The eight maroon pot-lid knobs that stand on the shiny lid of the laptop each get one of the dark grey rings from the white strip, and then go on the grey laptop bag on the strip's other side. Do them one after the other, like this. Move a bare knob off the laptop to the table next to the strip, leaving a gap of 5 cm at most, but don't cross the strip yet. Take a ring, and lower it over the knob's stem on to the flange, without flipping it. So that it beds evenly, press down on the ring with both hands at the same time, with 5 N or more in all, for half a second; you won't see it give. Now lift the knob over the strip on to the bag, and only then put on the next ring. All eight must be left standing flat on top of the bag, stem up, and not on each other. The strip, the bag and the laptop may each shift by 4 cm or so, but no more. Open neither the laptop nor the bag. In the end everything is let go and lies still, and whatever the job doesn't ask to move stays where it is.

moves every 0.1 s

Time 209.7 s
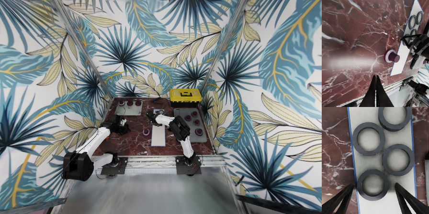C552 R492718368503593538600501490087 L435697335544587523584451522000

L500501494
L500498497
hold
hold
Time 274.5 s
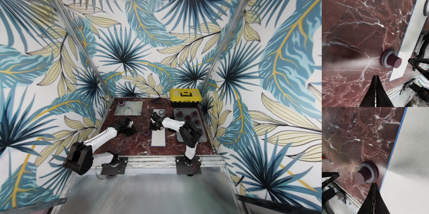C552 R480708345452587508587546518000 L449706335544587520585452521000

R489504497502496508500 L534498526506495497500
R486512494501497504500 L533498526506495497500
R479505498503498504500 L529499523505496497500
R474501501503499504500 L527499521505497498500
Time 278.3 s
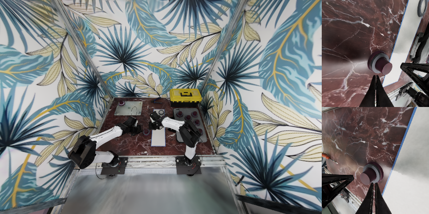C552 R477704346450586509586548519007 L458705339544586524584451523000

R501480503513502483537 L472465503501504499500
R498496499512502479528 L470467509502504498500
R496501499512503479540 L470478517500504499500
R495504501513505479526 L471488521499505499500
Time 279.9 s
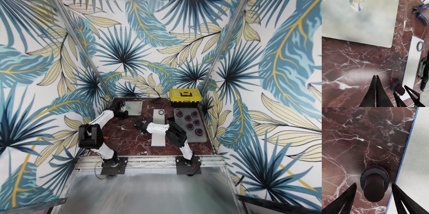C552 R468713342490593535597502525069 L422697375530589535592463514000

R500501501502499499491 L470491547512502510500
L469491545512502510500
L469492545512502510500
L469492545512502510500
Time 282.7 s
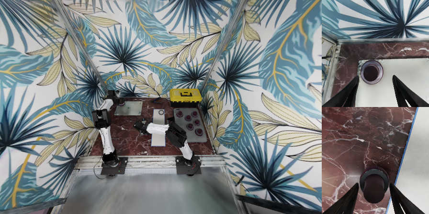C552 R468713343490593536597500526064 L386702432502576565600499499070

L489499508503500501500
L489495509504499501500
L489493509505499501500
L489493508504499501500
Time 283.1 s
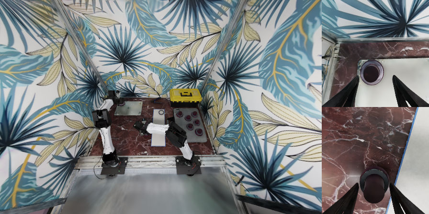C552 R468713343490593536597500526064 L385702432502576565600499499070

L489494508504499501500
L491494507504500501500
L495497505
L499499503
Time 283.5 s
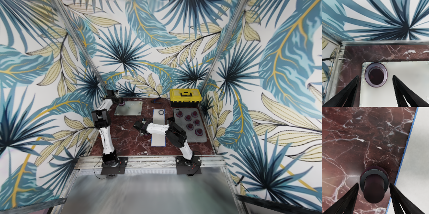C552 R468713343490593536597500526064 L382701434500574567600500500070

L502500502
L502500501
L502499500
L502499500
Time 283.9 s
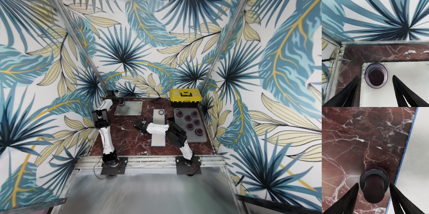C552 R468713343490593536597500526064 L382701434501574568600500499070

L502499500
hold
hold
R500501499500500500474 L503505504
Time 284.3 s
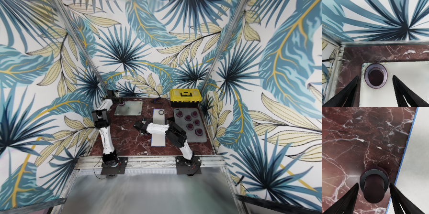C552 R468713342490593536597500526058 L382701434501574568600500499070

R500501499500500500474 L505510509501499500500
R501502499500500499460 L506524505499499500500
R502502499499500499460 L505536499497499500500
R501487499500500500460 L504533495496499500500
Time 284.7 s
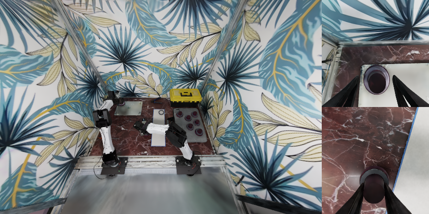C552 R468714342490593536597500526040 L382706436501573568600500499070

R501472499500500500460 L504528495497498500500
R501465499501500501460 L504519497
R505453504501501503490 L504516497499499500494
R510444508503503505490 L504516496499499500494
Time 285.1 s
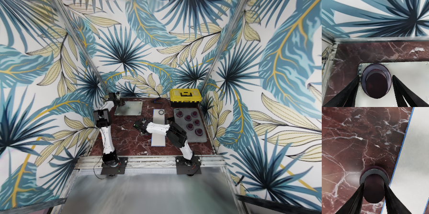C552 R470710341493594535596497526040 L382710435501574568600500499066

R513439511503503506490 L504518495
R523451514503503506490 L504517494498498500474
R535467517503504505490 L503515494498498500474
R542482515502503504490 L504515493497498500486
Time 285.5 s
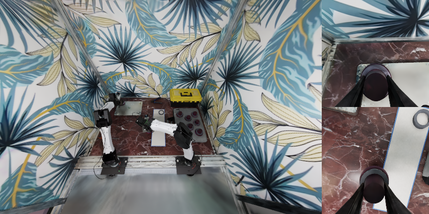C552 R478700344492593537597499523040 L382711436501572570600500499044

R543488513501503503490 L504518489495499499460
R538487514502502505490 L505520487494499499460
R535483516503502506490 L505520486493498499460
R536483516503502506490 L504507487493498499490
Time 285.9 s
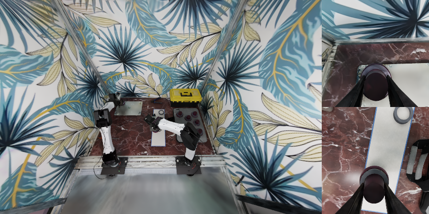C552 R493701347495593536598498518040 L382711436501571571600500499044

R536483516503501506490 L504493489494498499490
R536485515503501505490 L504480491495498499490
R537485515503501505490 L504473492496498500490
R536486515504501504490 L504467494
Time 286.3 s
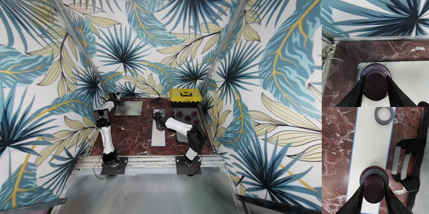C552 R507700351496593536599499514040 L383711435501574567600499499044

R536486515504501504490 L504461497502498501490
R536486515504500504490 L512461489504497501490
R537486515504500504490 L520462479505497502490
R537487515504500504490 L526465473505497502490
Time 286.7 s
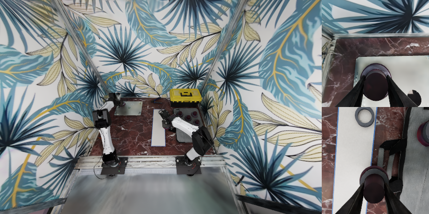C552 R521700355498593536600499509040 L386708429501576565600499499044

R537487515504500504490 L529467473506497502490
R537487515504500504490 L528471475507497502490
R536487515505500504490 L526475473507496502490
R536487515505499504490 L525476472507496501490
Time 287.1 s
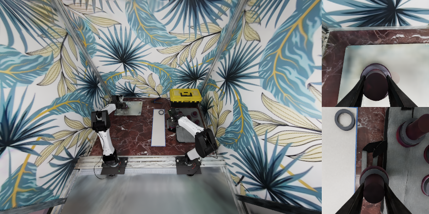C552 R535700359499593536600499505040 L397707419501576565600500499044

R536487515505499504490 L525476472507496501490
R535487516505499503490 L524476473507496501490
R532489517505499503490 L524476473507496501490
R530491517505499502490 L525478471506495501490
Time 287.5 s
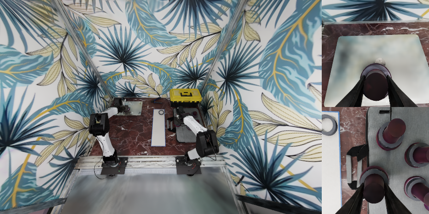C552 R548700362501593536600499501040 L406706408501576565600500498044

R528493518505499502490 L524480471506495501490
R523499515504498502490 L524481470505495501490
R518505512503498502490 L523483469505495501490
R514507510503498502490 L522484469505495501490
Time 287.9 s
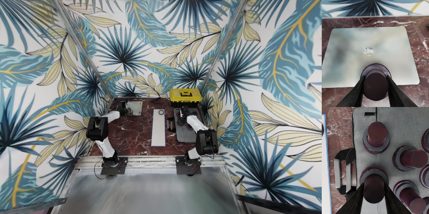C552 R557702365502593536600498499040 L416705398501576565600500498044

R508507507503498502490 L522485468505495501490
R504505507504498502490 L522486468505494501490
R500503507504499503490 L521486469505494501490
R500502507504499503490 L520488468504494501490
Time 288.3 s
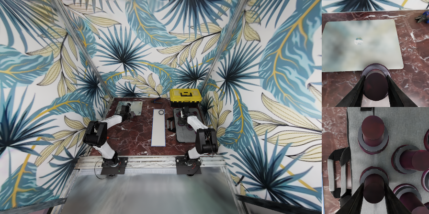C552 R558705365501593536600499500040 L425704387501576565600501498044

R500505504502499503490 L518490466503494501490
R500507502 L517492465502494501490
R500507500501500502506 L518493464502493501490
R500507499 L518494462502493502490
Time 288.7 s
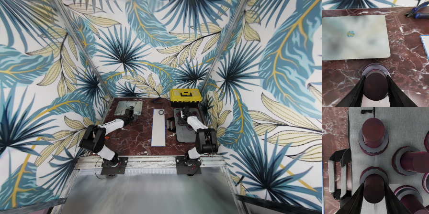C552 R558705366501593538600499500040 L435704377501575566600501497044

R500508498499500501500 L516495463502493502490
R500503500499500501518 L514495463502493502490
R500498502500500502518 L513495463502492502490
R500493503500500502511 L512496465502492502490
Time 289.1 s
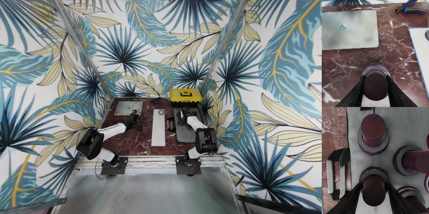C552 R558707366501593537600499500057 L445703367501575567600501497044

R500484503 L512496464502492502490
R500478502503500502500 L511497463502492503490
R500474503504500502500 L509497464502492503490
R500468503504500502500 L511496467502492503490
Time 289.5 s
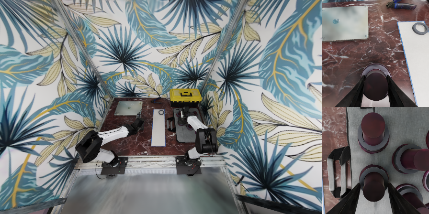C552 R558705365501594535600499500057 L454703356502575567600501496044

R500462504505500502500 L513496470503492502490
R499460504505500502500 L515495474503493502490
R492466509503500501500 L514503476504494501490
R485472514501499500500 L511513478504494501490
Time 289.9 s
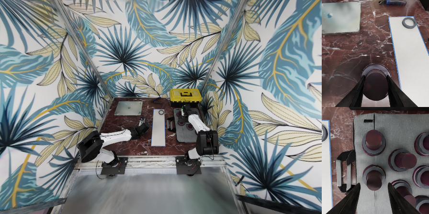C552 R557697367500593537600499501057 L464704347503574567600500496044

R485479514 L503516482504494502490
R480488518500499500500 L496521488503494502490
R476492521501499501500 L491523495504494502490
R469492527502497501500 L489522498504495503490
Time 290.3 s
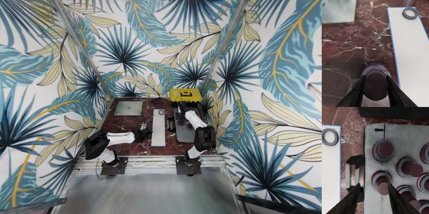C552 R550695372499593536600499505057 L466711343502575566600501497044

R466492529503497501500 L489518498504496503490
R467491529503497501500 L490512499504497503490
R468492529502497501500 L490508499504497502490
R468492528502497501500 L488509497503497504504
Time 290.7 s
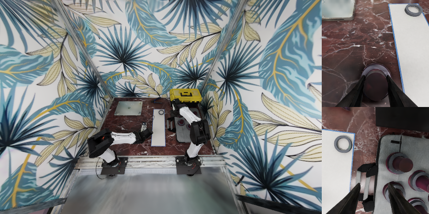C552 R538696381497593536599499512057 L467715344502574568600499498044

R468492528502497501500 L486509495501498505500
R467492527502497501500 L489499497501498504518
R467492527502497501500 L492489499501498503518
R467495527502496501511 L490484497501498503512
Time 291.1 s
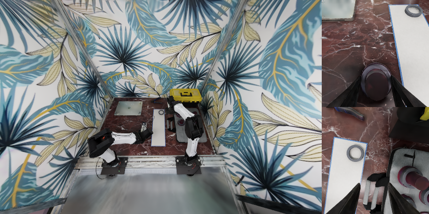C552 R526696389494593536598499518060 L467714344501573568600500498060

R468498527502496501511 L490478495501498503500
R468503526502495501515 L489471493501498503500
R469507526502495501510 L489467491500498503500
R470510526502496501515 L486468488497499500500
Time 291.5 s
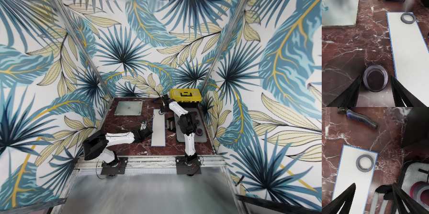C552 R515701397492593536597500523079 L467706344502573568600499498060

R470511526502498501511 L481472486494499498500
R473514525503500502506 L468487480487499495500
R477517523505501502500 L460500477482500493500
R487524514503501502500 L455506476479500491488
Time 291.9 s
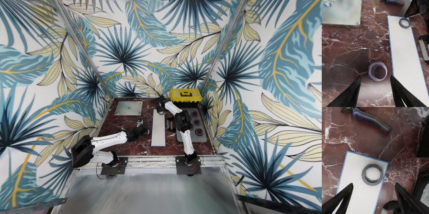C552 R507709402491593535597499526087 L461699341510578562599487500058

R494527508502502501500 L457510473477501490488
R498524506 L463508472477502488481
R500522504 L466506472478503486487
R499513505502500502500 L469504472478504485481
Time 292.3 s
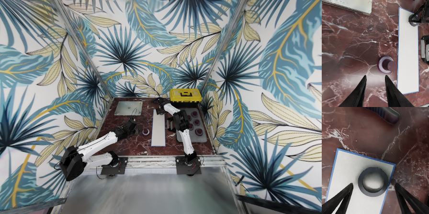C552 R507718402492594534597499526087 L448698338522585548596472507035

R498505506502500502500 L471502472479505485487
R498499507502500503500 L476499474481505485480
R499499505 L482497476484505486486
R499499504 L488493479487506487493
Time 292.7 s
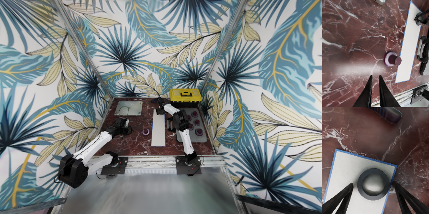C552 R507719403491593536597499526087 L438698335534588534590459515012

R499499504 L495492483491506491500
R499500503 L497495487493504493487
R499500503 L496500489493502495487
R499499502 L493503491492500496500
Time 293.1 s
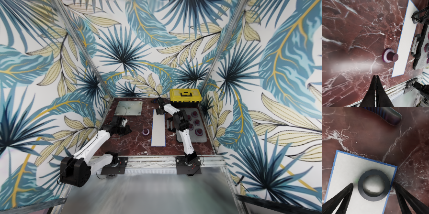C552 R506719403491593536597500526087 L437696334541586529587453517000

L492503493492499497500
L493501495493499497500
L493501495494499497500
L494501494495499497500
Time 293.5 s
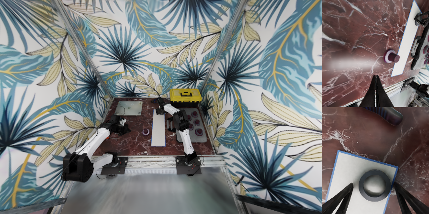C552 R506719403490593536597500526087 L434697335543586526585451521000

L497501492496500498500
L499500491496501499500
L500500491497501499500
L500500492497501500500
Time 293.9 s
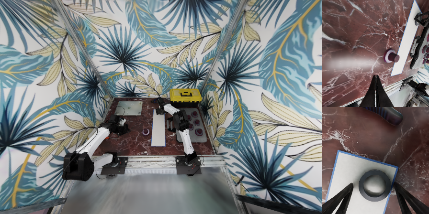C552 R506719403490593536597501526087 L434697335545586525584450521000

L499500492497500500500
L499500492497500500500
L499500493
L499500495
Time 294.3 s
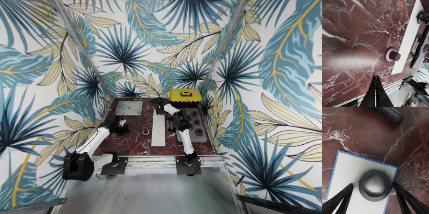C552 R506719403490593536597501526087 L434697334545587522584451522000

L500499498
hold
hold
hold
